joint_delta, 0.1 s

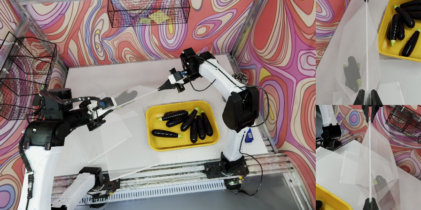R joints 19 111 102 -72 -77 -106, 312 -27 271, -27 94 -21, 85 34 41, 1. L joints -9 53 72 -64 32 58, 212 182 307, 51 -61 -61, -86 -33 -39, 7. Camera -114 14 865, 50 -3 -86, -10 -99 -3

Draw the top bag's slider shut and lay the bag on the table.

R500500500500501500499 L543489511456525533493
